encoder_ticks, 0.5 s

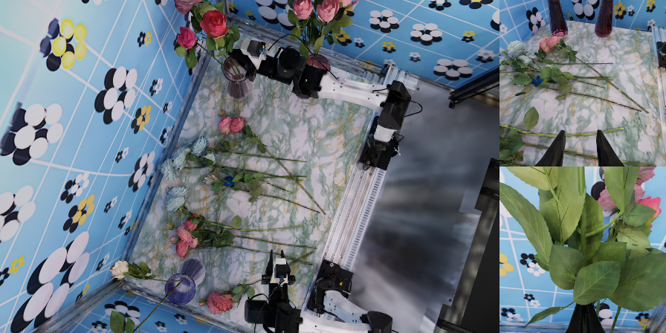R joints 1 108 91 17 0 -4, 595 -299 359, 100 1 1, 0 -100 7, 2. L joints 15 71 58 -67 62 79, 245 216 220, 31 -83 -46, -94 -34 0, 29. Camera 405 40 1210, 2 -6 -100, -93 -36 0
2056,3273,3084,2244,2048,2006,2,2223,2855,2710,1284,2755,2950,29

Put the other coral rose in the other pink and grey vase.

2061,3286,2989,2341,2054,1965,0,2223,2855,2710,1284,2755,2950,30
